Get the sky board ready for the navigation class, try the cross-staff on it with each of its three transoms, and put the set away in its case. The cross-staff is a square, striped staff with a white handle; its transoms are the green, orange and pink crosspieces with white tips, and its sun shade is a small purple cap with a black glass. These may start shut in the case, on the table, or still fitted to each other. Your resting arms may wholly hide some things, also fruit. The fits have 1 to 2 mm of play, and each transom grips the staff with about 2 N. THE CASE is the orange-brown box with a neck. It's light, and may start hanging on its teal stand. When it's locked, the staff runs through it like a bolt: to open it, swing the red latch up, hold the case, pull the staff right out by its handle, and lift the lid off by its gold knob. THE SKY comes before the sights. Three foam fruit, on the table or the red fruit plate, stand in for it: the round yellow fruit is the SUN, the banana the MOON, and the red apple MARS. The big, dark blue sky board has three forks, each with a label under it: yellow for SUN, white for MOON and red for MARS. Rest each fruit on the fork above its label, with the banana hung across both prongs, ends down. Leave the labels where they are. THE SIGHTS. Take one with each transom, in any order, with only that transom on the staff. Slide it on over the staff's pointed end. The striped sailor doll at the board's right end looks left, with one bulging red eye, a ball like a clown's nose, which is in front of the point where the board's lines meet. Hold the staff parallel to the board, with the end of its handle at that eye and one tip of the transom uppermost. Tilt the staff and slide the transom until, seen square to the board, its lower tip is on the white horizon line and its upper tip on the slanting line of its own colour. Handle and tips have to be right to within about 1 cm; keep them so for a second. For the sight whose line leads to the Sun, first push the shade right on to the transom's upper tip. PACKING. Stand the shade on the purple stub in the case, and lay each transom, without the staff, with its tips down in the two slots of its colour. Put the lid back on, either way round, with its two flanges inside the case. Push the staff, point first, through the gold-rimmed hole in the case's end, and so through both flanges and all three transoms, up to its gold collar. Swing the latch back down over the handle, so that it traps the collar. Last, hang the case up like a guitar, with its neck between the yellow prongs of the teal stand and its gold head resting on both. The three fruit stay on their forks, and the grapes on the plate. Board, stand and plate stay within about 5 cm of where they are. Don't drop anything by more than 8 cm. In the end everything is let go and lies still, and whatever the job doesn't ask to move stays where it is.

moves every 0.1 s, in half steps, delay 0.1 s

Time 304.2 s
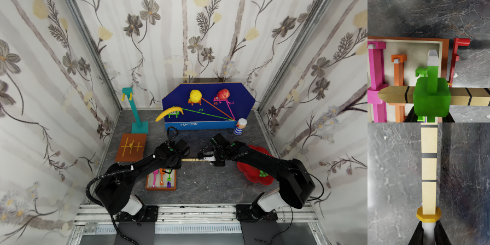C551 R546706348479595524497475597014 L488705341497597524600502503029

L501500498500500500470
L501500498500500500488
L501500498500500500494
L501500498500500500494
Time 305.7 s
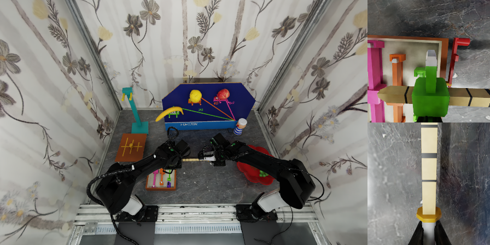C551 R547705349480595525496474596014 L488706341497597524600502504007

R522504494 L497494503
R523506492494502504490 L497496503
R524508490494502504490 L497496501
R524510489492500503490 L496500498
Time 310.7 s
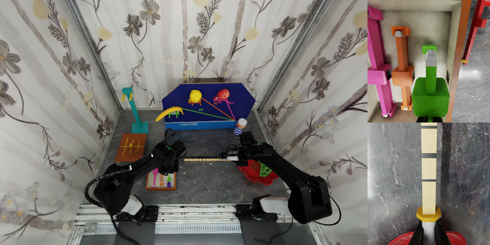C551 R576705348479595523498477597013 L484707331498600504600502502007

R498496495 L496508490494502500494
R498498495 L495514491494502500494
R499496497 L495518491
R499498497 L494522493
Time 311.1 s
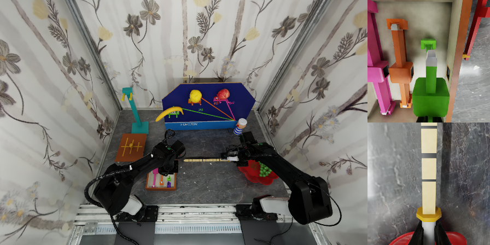C551 R576704347479595522498477597013 L484708330500600502600500501007

L495516496
L495512496
L496508498
L495506496
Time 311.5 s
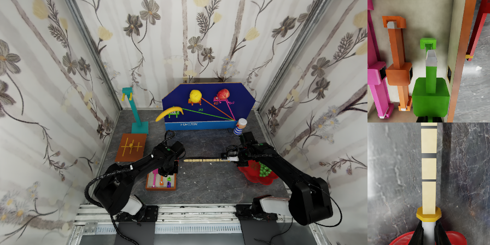C551 R576704347479595523498476597013 L484709330500600502600500501007

L493506495
L493506495
L493506495
L496504494
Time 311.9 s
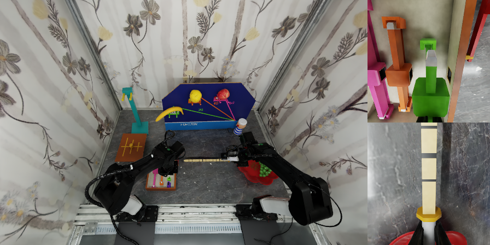C551 R576704347479595523498476597013 L484710330500600502600500501007

L498502495
L497500497
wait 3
L496508498
L498514499499500502494
L497520501
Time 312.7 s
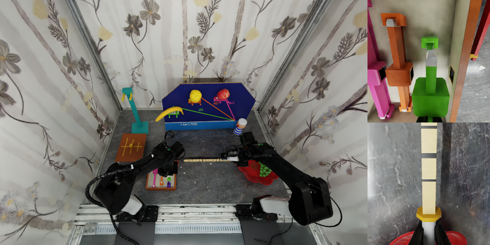C551 R576704347479595523498476597013 L483711329499600500600501500007

L502520505
L504518510504500500494
L506516511
L507514514506500500494
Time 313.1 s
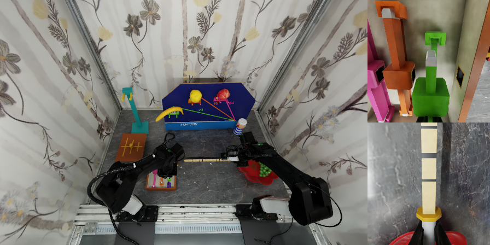C551 R576704347479595523498476597013 L482713328498600498600502500007

L505508513506500500494
L505504513506500500494
L504500512507500499494
L504500510506500500494
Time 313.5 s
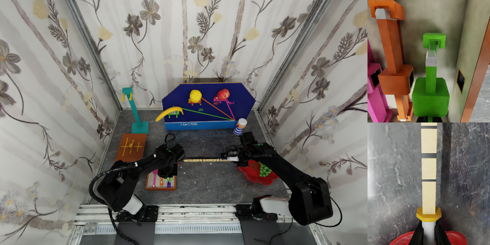C551 R576704347479595523498476597013 L483715328498600498600502500007

L504500510
L504500510506500500494
L502498510
L501498507
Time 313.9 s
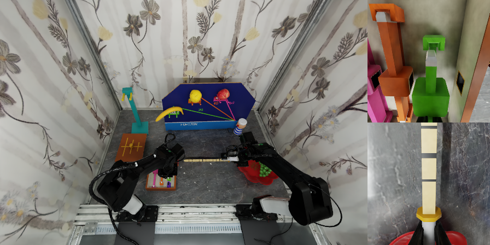C551 R576704347479595523498476597013 L483715329498600499600502500007

L500500504
hold
hold
hold
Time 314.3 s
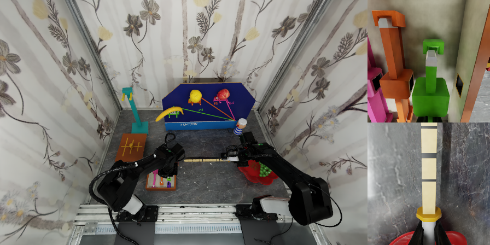C551 R576704347479595523498476597014 L483715330497600501600503500007

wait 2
L502490501
L504480502501500498494
L504486502
L506492502
L505498504
L505500504
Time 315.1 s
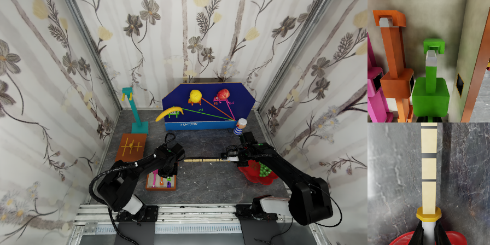C551 R576704347479595523498476597014 L483715330497600501600503500007

L505500504
L504500502
hold
hold
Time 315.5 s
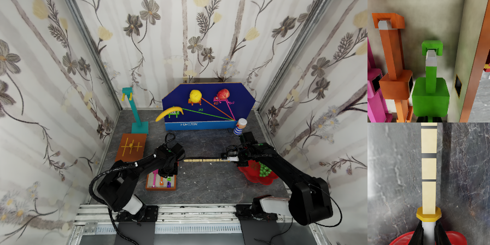C551 R576704347479595523498476597014 L483715330498600502600502500007

hold
L503504499
L503510499
L501514498
L501518498
L501514498
L503510499
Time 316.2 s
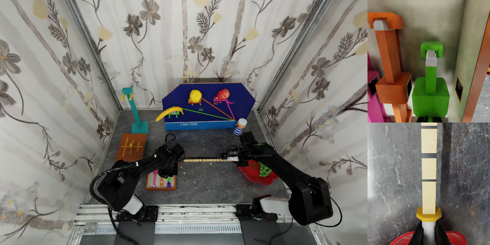C551 R576704347479595523498476597014 L483716330498600502600502500007

L503506499
L503506499
L503506499
L503506499
L503506499
L501506498
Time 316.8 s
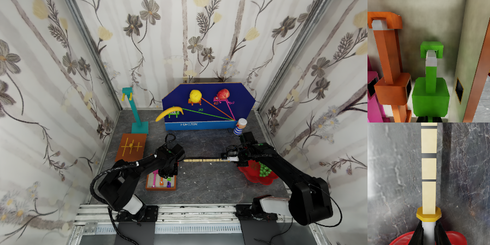C551 R576704347479595523498476597014 L483717330498600502600502501007

L499506497
L500504496
L499502493
L499506493
L500508496
L501506498
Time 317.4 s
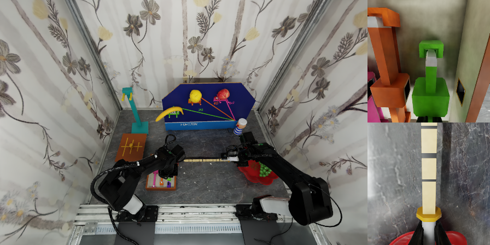C551 R576704347479595523498476597014 L483718330498600501600502500007

L502506501
hold
hold
hold
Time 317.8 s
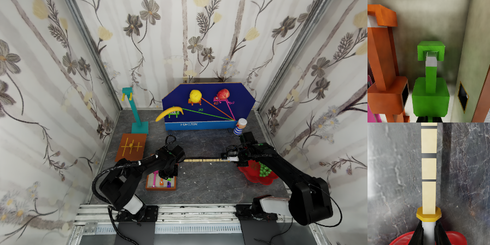C551 R576704347479595523498476597014 L483719330498600501600502500007

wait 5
L501496498
L501496498500500500515
L501496498500500500515
L501496498500500500512
L498496499
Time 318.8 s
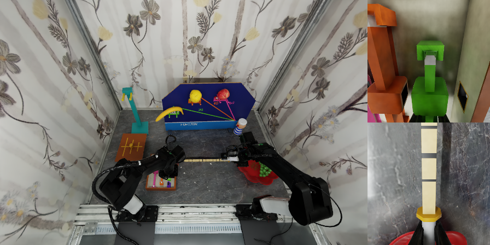C551 R576704347479595523498476597014 L483719330498600501600502500020

L498496499
L498496499
L498496499
L500496500
L499460502
L499424502
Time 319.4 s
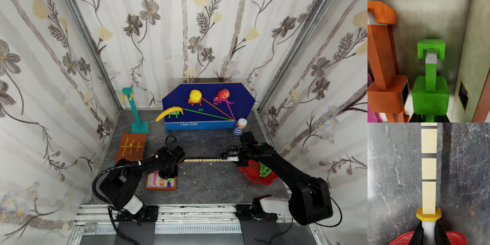C551 R576704347479595523498476597014 L483719329497600500600503500021

L490418498514500497500
L476432490522500499500
L452472475531500504500
L438500472536500508500
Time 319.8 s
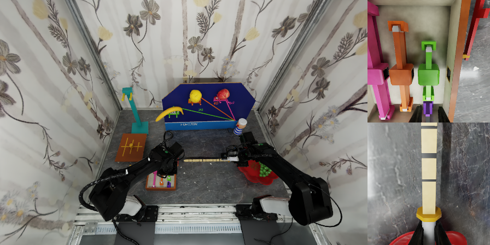C551 R576704347479595523498476597014 L483707329502599510600498500021

L434516477544498510500
L443510491552498505500
L466504509542498503500
L471500516540496502505
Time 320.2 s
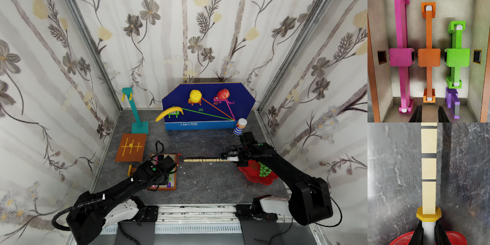C551 R576704347479595523498476597014 L472709321499596527600501498021

L473500517538496503505
L470506509538496503500
L478498512530496500500
L480496516528494501500
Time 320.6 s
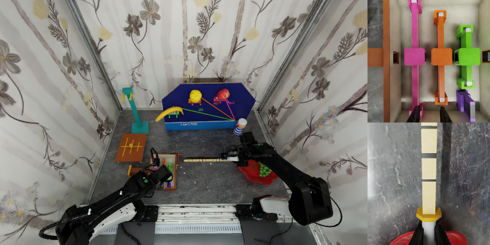C551 R576704347479595523498476597014 L468709320501590544600500498025

L483498515524496504500
L481502509523496503500
L482502507523496503500
L479500509523496503500
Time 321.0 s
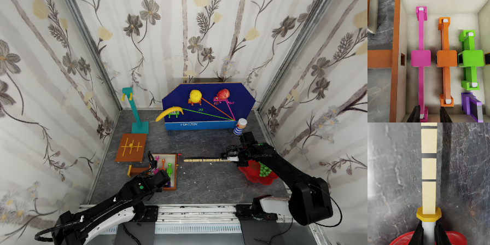C551 R576704347479595523498476597014 L466709320500586550600501498025

L478500506522496505500
L480502507517494505500
L485500509513494505500
L489498511511494505500
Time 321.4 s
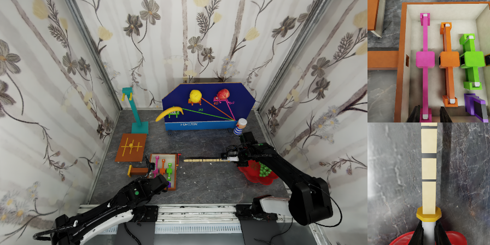C551 R576704347479595523498476597014 L464709319501582557600500498025

L491498511509496504500
L494500510507498503500
L495500511507498505500
L498500510505498504500
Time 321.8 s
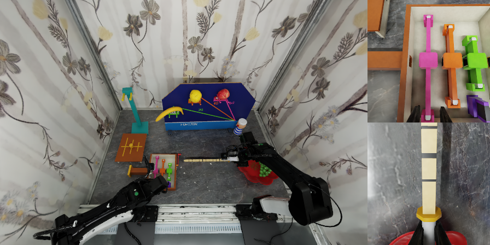C551 R576704347479595523498476597014 L463709320500581558600501499025

L501498509
L501498507
L503498503
hold
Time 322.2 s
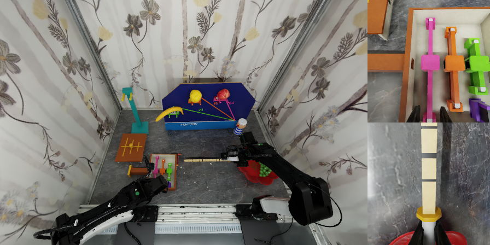C551 R576704347479595523498476597014 L463709320498580560600502500025

hold
hold
hold
L500516511
L500530522500500500500
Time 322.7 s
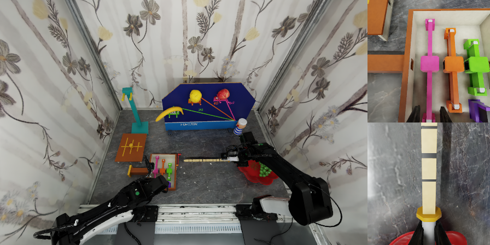C551 R576704347479595523498476597014 L463709321498580560600502500025

L501538529
L510526522
L522516520501508492500
L525512519502508490500
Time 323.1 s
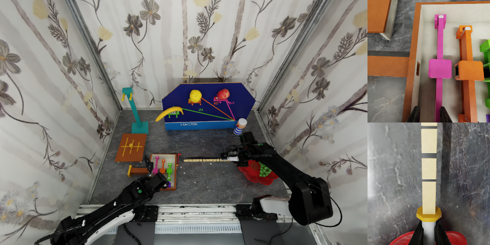C551 R576704347479595523498476597014 L460715324493580560600506504025

L519516517499506491500
L515516515499506493500
L518512514499506493500
L518512514501506492500
